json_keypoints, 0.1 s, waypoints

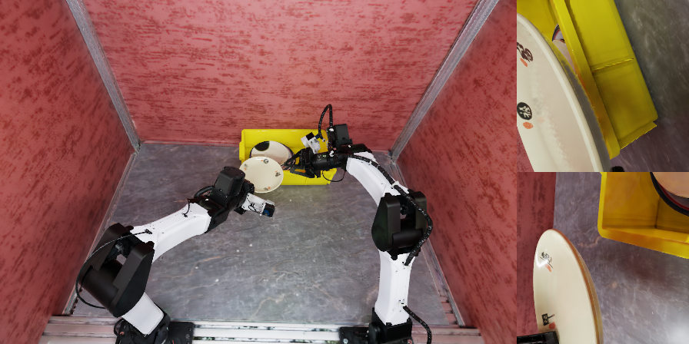R 480 -70 187, 18 84 -52, 14 -54 -83, 41. L 396 60 167, 71 -42 -57, -49 28 -82, 6. Camera -114 56 883, 63 -2 -78, 2 -100 4
{"right": {"points": [459.0, -170.6, 248.8, 475.9, -53.5, 212.1, 484.4, -86.7, 161.2]}, "left": {"points": [311.6, 110.9, 234.9, 390.1, 64.1, 156.1, 402.8, 56.8, 177.3]}}

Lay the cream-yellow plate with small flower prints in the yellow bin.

{"right": {"points": [448.5, -138.4, 228.8, 469.6, -21.8, 193.3, 481.5, -54.6, 144.0]}, "left": {"points": [311.2, 109.2, 233.6, 391.5, 63.3, 156.5, 401.5, 57.6, 172.9]}}
